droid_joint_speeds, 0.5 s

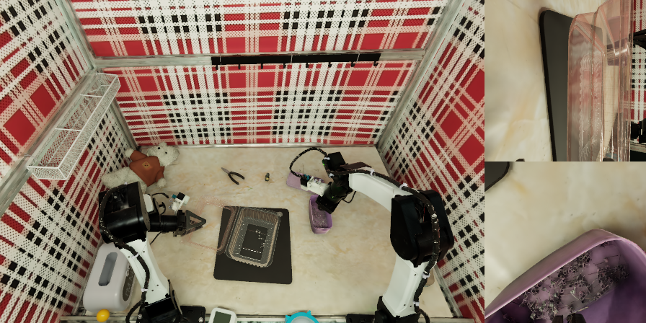R joints 15 109 78 -49 -8 -37, 367 -177 71, 12 17 -98, 81 -59 0, 7. L joints 23 116 54 -47 65 31, 295 261 49, 21 -90 -39, -9 -41 91, 47. Camera -148 64 899, 66 5 -75, 5 -100 -3

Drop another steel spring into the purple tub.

[0.00, 0.00, 0.00, 0.01, 0.00, 0.02, 0.81, 0.00, 0.00, 0.00, 0.00, 0.00, 0.00, 0.49]
